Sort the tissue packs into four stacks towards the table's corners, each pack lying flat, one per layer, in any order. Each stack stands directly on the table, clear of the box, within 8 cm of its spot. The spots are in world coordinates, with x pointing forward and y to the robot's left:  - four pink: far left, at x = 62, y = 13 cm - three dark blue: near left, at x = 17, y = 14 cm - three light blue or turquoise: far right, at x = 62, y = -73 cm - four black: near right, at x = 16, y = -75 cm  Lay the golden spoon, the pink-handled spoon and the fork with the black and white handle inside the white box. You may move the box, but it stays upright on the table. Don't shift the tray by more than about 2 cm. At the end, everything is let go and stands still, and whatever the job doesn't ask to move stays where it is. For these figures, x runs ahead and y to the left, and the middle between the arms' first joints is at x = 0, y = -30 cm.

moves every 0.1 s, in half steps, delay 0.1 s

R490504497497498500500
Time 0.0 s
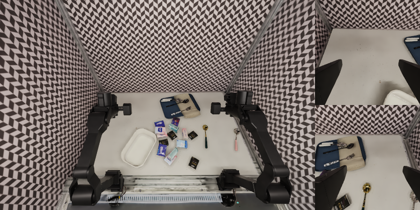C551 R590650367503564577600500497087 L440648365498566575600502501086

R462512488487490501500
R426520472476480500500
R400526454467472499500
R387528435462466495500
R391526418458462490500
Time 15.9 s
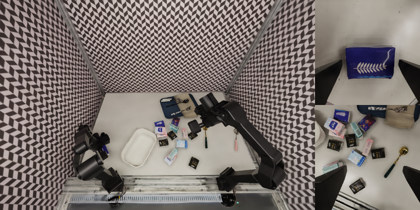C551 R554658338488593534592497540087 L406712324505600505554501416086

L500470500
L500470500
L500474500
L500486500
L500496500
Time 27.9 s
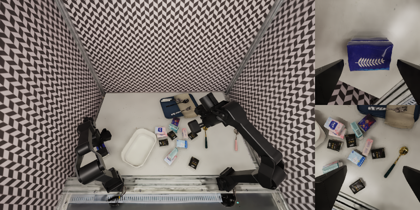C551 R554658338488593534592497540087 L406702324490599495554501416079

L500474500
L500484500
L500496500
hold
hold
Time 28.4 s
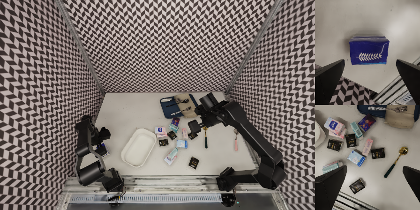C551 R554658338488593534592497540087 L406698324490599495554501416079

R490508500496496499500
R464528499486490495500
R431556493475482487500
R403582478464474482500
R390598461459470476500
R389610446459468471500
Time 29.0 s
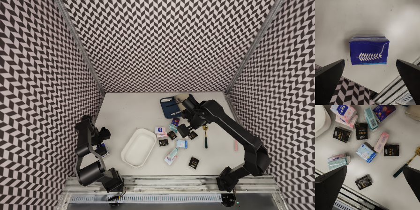C551 R539671334494599514585497553087 L406698324490599495554501416079

R396610432462470468500
R417602427466474469500
R443582435474478474500
R467552457484486484500
R487520484495496494500
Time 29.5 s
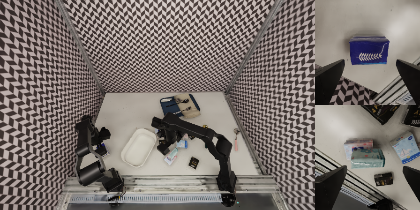C551 R519695318518597487570496571087 L406698324490599495554501416079

R497502498
hold
hold
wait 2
R502512497498498499500
R503524492496498495500
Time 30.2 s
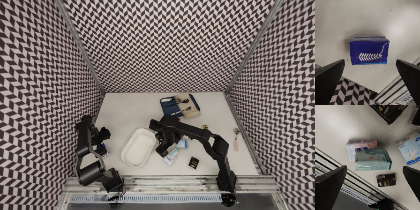C551 R519697317520597486570496572087 L406698324490599495554501416079

R503518495
R503518495
R503524495498498499500
R505518496
R504518498
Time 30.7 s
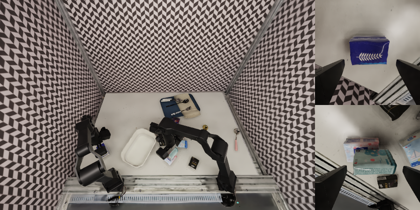C551 R520702315523596484569496572087 L406698324490599495554501416079

R506524495
R505518496
R501514498
R502514497
R502516497
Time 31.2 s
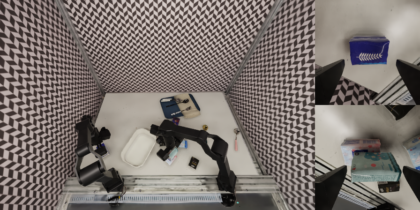C551 R521706314523596484568496573087 L406698324490599495554501416079

R501512498
R501506498500500500476
R501502498500500500476
R500500500500500500490
hold
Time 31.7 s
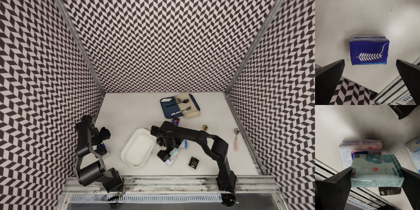C551 R521708314523596484568496573062 L406698324490599495554501416079

hold
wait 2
R504490498
R511480495
R512474494
R512474494
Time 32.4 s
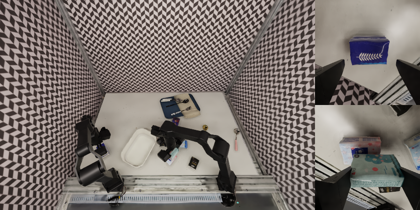C551 R522705313523596484568496573063 L406698324490599495554501416079

R512474494500500503500
R512474494
R512474494500500503500
R512474494500500503500
R512474494502500504500
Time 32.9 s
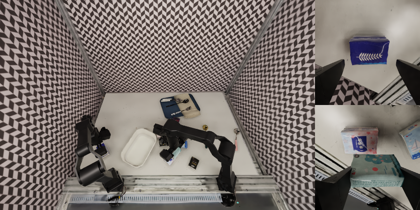C551 R525699312521597485569496573063 L406698324490599495554501416079

R512474494
R512474494502500504500
R512474494504500505500
R510474493504498505500
R512474494504500505500
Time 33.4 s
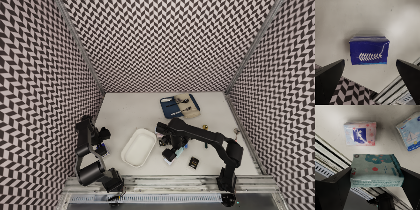C551 R527692310517598487569498573063 L406698324490599495554501416079

R512474494503500507500
R512476494503500507500
R512476494504500508500
R513474492504500508500
R510472493504500508500
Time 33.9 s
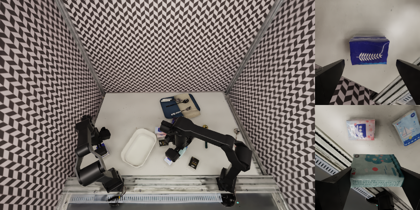C551 R530686309512599490569499573063 L406698324490599495554501416079

R512472494506500509500
R512474494506500509500
R513474492504500508500
R512474494504500508500
R507484497
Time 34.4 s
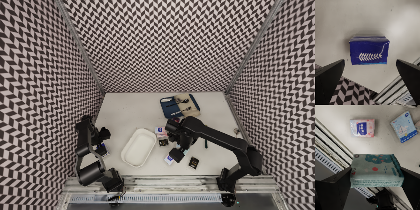C551 R532679307505600495569501573063 L406698324490599495554501416079

R501494498
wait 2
R499502504
R496506512500502503500
R490510525504504505500
R483516537506508509500
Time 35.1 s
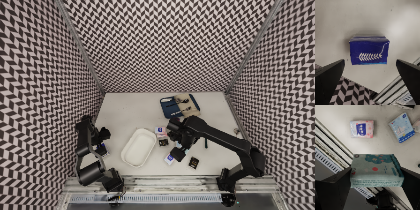C551 R532678309502600496570502572063 L406698324490599495554501416079

R479520551507510510500
R478524565511512513500
R479526578512516514500
R481530589514518515500
R486532600516518516500
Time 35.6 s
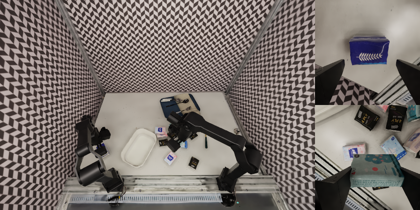C551 R527684324492600504577504564063 L406698324490599495554501416079

R492532612519520518500
R502532619520522517500
R513532627523524516500
R524530632526524516500
R537530634527524514500
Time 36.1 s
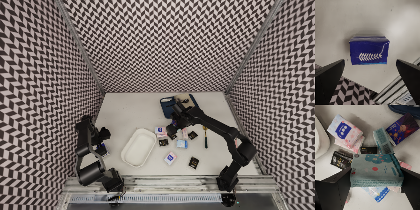C551 R527693354480595524587506549063 L406698324490599495554501416079

R552526635527526514500
R566524632530528514500
R580522630531528512500
R591518624531528508500
R603514614533528506500
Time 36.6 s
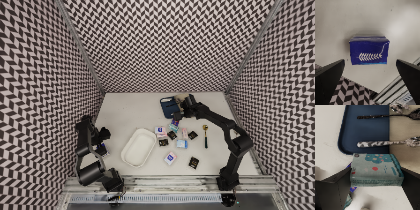C551 R543700388479583552596506529063 L406698324490599495554501416079

R614512603531528505500
R620510590529526504500
R624506578530526502500
R626504565530526499500
R624502553528524498500
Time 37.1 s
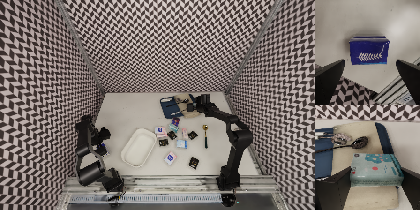C551 R572703412492565576600504507063 L406698324490599495554501416079

R622500540527524497500
R617498529524522497500
R608498520521520495500
R598496513518518496500
R584498506516516494500
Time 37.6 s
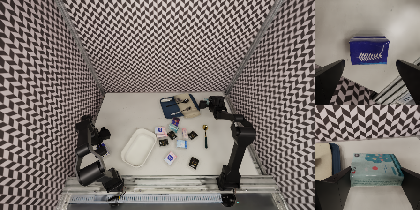C551 R602703420510548587599502488063 L406698324490599495554501416079

R573496500515514496500
R557498499512512496500
R543500498507508497500
R523500499
R510500500
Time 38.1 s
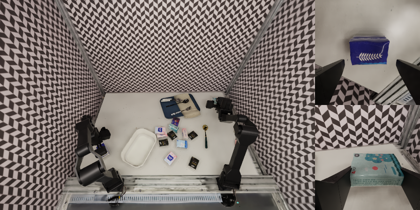C551 R617702421520538590598500478063 L406698324490599495554501416079

hold
hold
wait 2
R500512500
R499522502
R498520499
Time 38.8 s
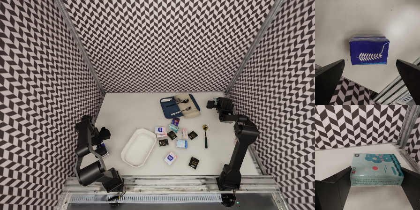C551 R618704421520538590598500478063 L406698324490599495554501416079

R498520499
R500524500
R500530500
R500532500
R500518500
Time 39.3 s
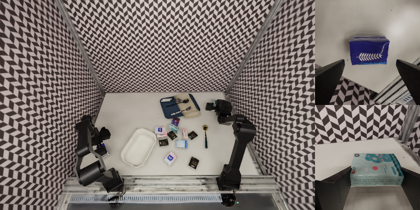C551 R617710421520538590598500478063 L406698324490599495554501416079

R501520498
R500522500
R501520498
R500514500
R500514500
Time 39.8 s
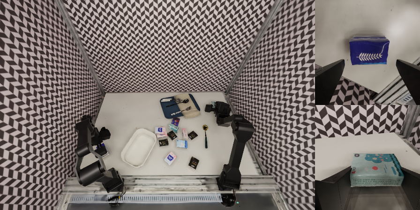C551 R617714421520538590598500478063 L406698324490599495554501416079

R500514500
R500510500
R500506500502500501524
R500504500500500500524
R501502498500500500511
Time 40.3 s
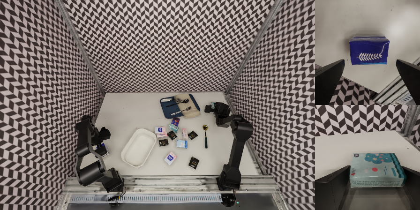C551 R617717421520538590598500478082 L406698324490599495554501416079

hold
hold
hold
hold
R500488500
R500476500
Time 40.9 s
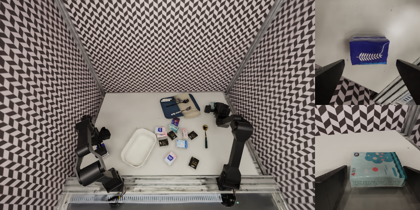C551 R617717421520538590598500478086 L406698324490599495554501416079

R500470500
R500468500
R500470500
R500468500
R500468500
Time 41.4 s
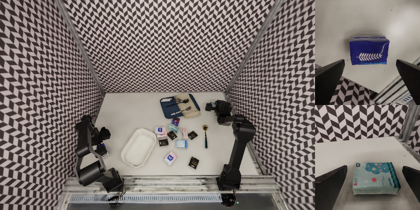C551 R617710421520538590598500478086 L406698324490599495554501416079

R500470500
R500468500
R500468500
R500468500
R500468500
